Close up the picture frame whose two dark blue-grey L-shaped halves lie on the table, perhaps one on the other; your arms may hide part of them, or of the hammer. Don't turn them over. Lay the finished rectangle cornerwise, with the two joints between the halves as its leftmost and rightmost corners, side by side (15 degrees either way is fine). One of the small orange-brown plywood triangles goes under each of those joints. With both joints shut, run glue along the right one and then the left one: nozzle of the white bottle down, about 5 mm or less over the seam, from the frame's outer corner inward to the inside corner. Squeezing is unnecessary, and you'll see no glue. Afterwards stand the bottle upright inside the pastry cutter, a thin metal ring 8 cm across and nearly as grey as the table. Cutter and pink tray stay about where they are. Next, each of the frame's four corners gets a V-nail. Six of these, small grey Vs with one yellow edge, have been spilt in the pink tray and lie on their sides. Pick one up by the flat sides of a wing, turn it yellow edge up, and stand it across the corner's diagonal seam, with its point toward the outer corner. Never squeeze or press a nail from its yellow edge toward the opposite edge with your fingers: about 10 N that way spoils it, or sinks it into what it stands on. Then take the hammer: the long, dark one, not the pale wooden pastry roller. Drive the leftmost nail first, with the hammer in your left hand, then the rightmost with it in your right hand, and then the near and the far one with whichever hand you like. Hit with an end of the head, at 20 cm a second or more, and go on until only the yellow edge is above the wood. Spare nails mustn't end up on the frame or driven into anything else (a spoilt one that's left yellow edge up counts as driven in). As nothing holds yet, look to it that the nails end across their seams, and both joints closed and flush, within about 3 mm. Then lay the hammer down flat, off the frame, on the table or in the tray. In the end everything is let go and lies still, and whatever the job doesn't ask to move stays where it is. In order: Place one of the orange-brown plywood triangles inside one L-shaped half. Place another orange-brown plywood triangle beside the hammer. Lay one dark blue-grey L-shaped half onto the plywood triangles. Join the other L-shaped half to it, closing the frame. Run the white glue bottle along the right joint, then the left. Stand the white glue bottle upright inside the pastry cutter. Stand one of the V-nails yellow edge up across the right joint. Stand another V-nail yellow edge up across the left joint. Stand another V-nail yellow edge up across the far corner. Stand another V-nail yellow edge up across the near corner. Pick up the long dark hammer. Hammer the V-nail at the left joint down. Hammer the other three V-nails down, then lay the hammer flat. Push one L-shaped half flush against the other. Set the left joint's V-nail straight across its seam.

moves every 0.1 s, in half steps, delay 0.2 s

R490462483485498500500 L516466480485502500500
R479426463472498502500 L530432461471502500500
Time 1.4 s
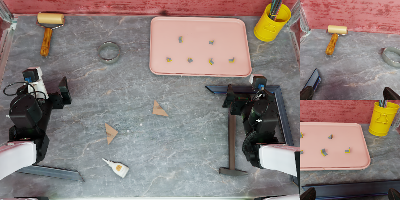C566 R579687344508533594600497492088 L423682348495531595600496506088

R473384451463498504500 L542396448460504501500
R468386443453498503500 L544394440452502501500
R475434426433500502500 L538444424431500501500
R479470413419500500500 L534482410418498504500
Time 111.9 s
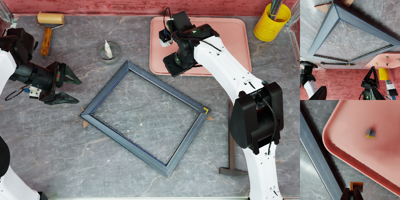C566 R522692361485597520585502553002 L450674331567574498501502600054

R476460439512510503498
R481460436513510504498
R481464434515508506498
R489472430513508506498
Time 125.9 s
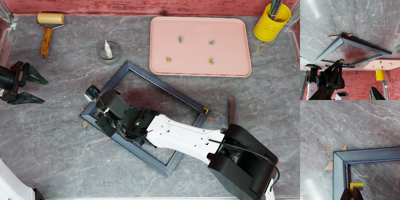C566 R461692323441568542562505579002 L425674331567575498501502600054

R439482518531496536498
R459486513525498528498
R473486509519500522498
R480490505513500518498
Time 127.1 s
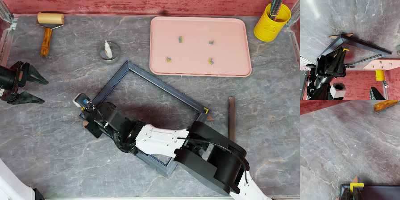C566 R449698326427547550557500582002 L425674331567575498501502600054

R493486502504500507498
R497490503
R499496502
hold
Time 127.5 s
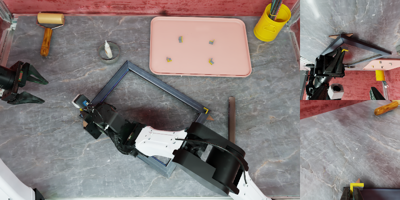C566 R447697326426544551556500583002 L425674331567575498501502600054

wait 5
R501512498
R499518498
R499522498
R498520499
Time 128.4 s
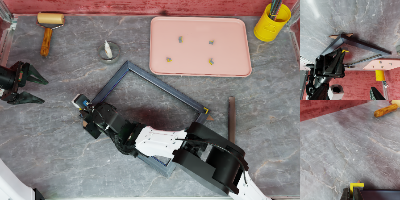C566 R447697326425543551556500583002 L425674331567575498501502600054

R496512499
R496506499
R496506499
R496504499
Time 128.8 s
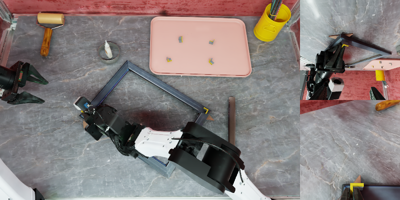C566 R448701326426545550556500583002 L425674331567575498501502600054

R496500501
R496496499
R496496499
R496496499
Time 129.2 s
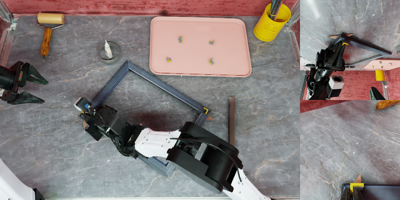C566 R448702326426544551556500583002 L425674331567575498501502600054

R496496499
R496496499
R498498499
hold
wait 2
